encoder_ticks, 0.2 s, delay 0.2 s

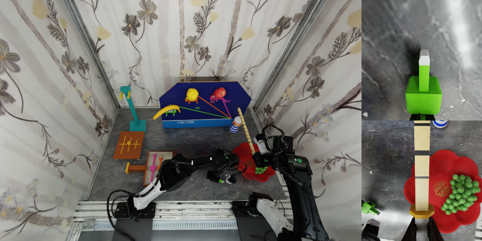R joints -11 50 57 -68 -9 -18, 203 -315 207, 49 8 -87, 16 -99 0, 14. L joints -68 134 111 -68 1 44, 163 -113 35, 0 2 -100, -92 40 1, 7. Camera -119 86 912, 63 -2 -78, -1 -100 1
1922,2613,2693,1270,1942,1845,14,1269,3571,3310,1275,2060,2548,7

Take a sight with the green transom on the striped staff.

1943,2612,2679,1290,1956,1841,0,1280,3427,3243,1234,2053,2502,0
